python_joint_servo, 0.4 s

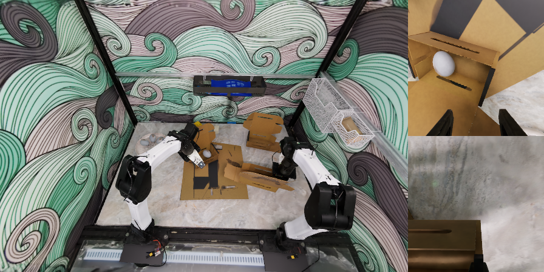R joints -3 89 69 -72 0 13, 256 -315 114, -3 0 -100, -26 -97 0, 6. L joints -25 104 84 -50 0 112, 379 121 122, 32 -16 -93, -61 72 -33, 51. Camera -139 30 882, 65 4 -76, 5 -100 -1
right.servo_j([-0.045, 1.548, 1.203, -1.261, -0.003, 0.218])
right.gripper.move(0.006)
left.servo_j([-0.442, 1.821, 1.473, -0.865, 0.002, 1.959])
left.gripper.move(0.051)

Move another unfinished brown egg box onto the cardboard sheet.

right.servo_j([-0.034, 1.557, 1.240, -1.273, -0.012, -0.024])
right.gripper.move(0.002)
left.servo_j([-0.355, 1.655, 1.307, -0.895, -0.094, 1.908])
left.gripper.move(0.050)
